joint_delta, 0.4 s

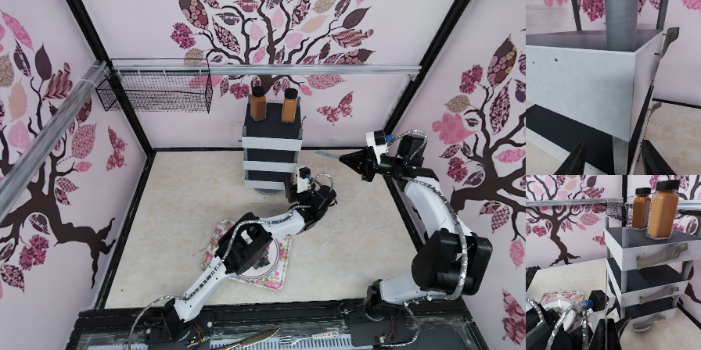R joints -14 86 73 -17 -83 -28, 365 -226 333, 34 94 -7, 94 -35 -3, 2. L joints -59 142 107 12 -74 -19, 442 -95 151, 95 30 -8, 29 -96 -4, 50. Camera -112 80 870, 62 -7 -78, -9 -100 2

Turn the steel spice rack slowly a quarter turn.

R500500500500500500498 L503510514513503501499
